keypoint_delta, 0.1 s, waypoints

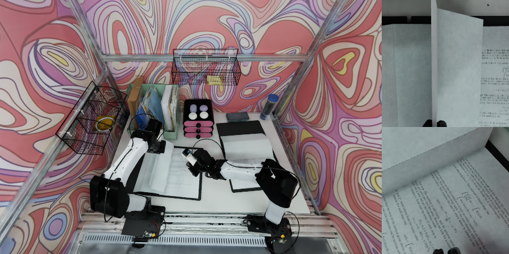R -31 818 397, -61 67 42, 58 2 82, 1. L -193 739 448, 1 94 33, 99 3 -12, 1. Camera 891, -2 77 63, 100 2 0

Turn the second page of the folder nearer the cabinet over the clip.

R481493498494493500487492494 L503496499506495510516496511
